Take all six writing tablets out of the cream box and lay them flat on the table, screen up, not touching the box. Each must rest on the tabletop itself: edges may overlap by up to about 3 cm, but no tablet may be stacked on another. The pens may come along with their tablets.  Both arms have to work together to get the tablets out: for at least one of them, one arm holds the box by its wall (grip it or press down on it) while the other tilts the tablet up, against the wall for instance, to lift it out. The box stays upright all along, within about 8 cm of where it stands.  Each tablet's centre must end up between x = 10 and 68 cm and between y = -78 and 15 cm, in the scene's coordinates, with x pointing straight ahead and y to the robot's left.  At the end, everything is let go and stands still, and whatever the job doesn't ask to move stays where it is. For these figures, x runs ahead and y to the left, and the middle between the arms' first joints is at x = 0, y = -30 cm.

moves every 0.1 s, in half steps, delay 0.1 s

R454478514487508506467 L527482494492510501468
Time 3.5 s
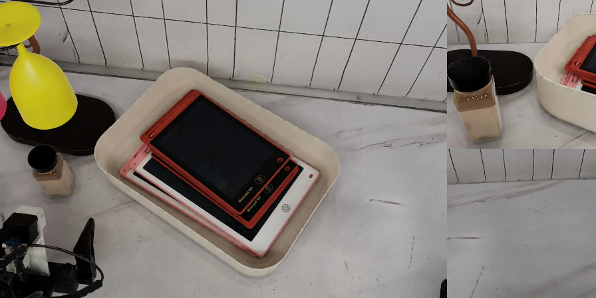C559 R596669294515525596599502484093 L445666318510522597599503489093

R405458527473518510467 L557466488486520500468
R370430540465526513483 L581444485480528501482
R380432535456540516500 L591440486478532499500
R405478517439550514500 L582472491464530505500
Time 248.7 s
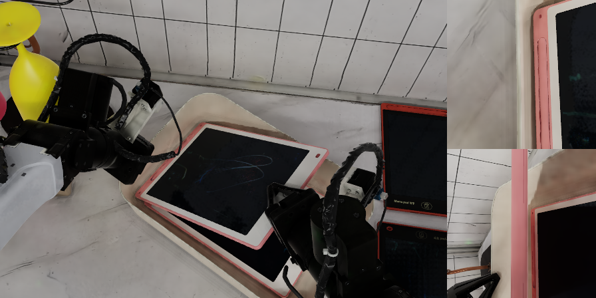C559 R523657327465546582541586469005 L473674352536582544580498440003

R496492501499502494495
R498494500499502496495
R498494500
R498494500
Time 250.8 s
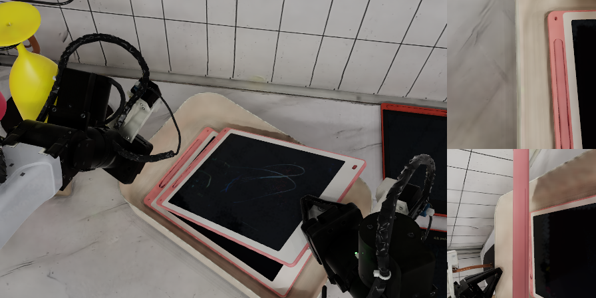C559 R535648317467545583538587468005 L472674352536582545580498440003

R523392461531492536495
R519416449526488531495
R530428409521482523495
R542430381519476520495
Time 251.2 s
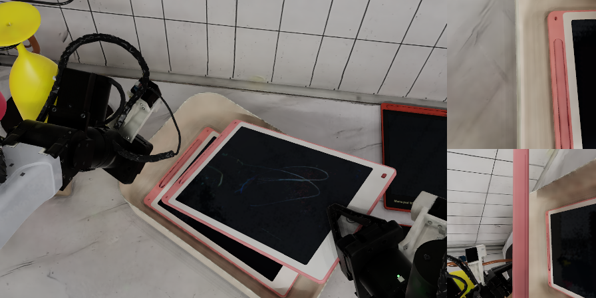C559 R540642310462537585530592474005 L472674352536582545580498440003

R551426356519472518495
R547432344518468514495
R528450339513460508495
R512472333505454503495
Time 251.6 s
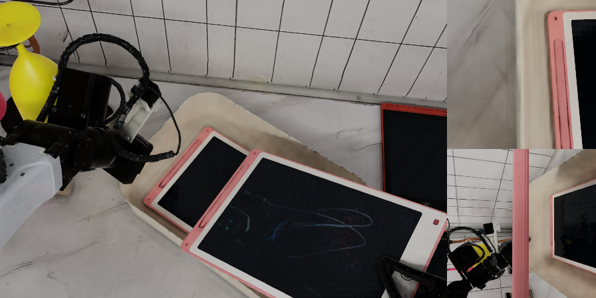C559 R552634289455530584527594481005 L472674352536582545580498440003

R477492334497446496495
R453510333493438491495
R442556355490442487495
R447592378488450485495
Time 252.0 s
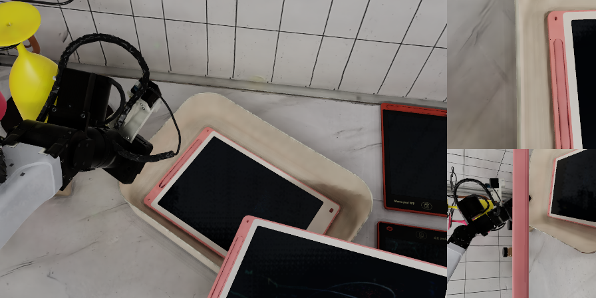C559 R553631266441531574535593489005 L472674352536582545580498440003

R460620413490464487495
R469634434492472489495
R475612461499482492495
R479584481505488493495
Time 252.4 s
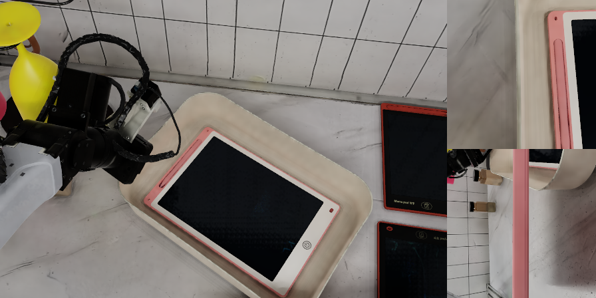C559 R548651252433543560546588487005 L472674352536582545580498440003

R486534498510494499495
R491496509517498504495
R497492508511500505495
R497492506509500505495
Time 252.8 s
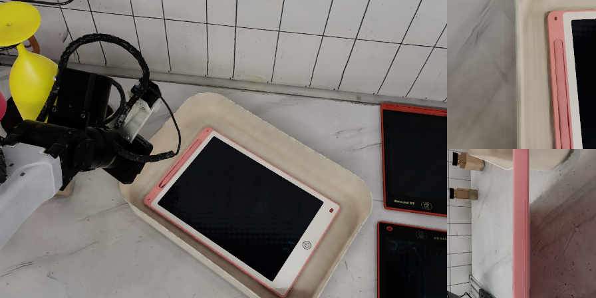C559 R546660250433546558550586489005 L472674352536582545580498440003

R497492505507500505495
R497492505507498507495
R496492503505498507495
R494490503505498505495
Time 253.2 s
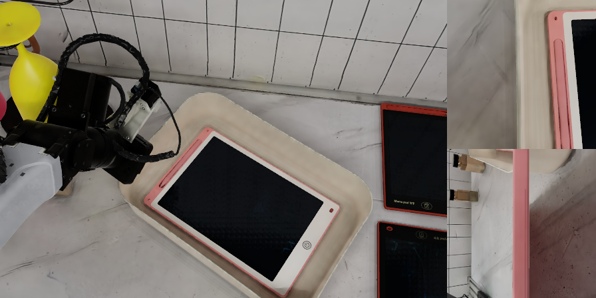C559 R546660250433545559550586490005 L472674352536582545580498440003

R494490501505498505495
R496488501503498506495
R496490501
R496494499
